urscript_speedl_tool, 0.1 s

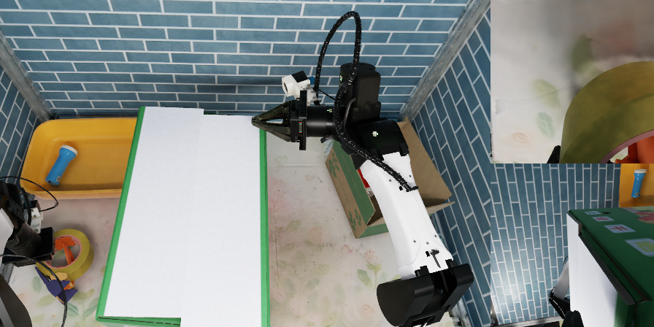R 47 546 428, -98 17 10, 17 99 -1, 0. L -451 894 270, -5 100 -3, 96 5 27, 24. Camera 963, 3 85 52, 100 -4 0

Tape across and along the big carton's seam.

speedl(in_tool([0.000, 0.000, 0.000, 0.00, 0.00, 0.00]), a=5) # right
rq_move(255) # right
speedl(in_tool([0.058, 0.038, -0.221, 0.14, 0.61, 0.18]), a=5) # left
rq_move(255) # left
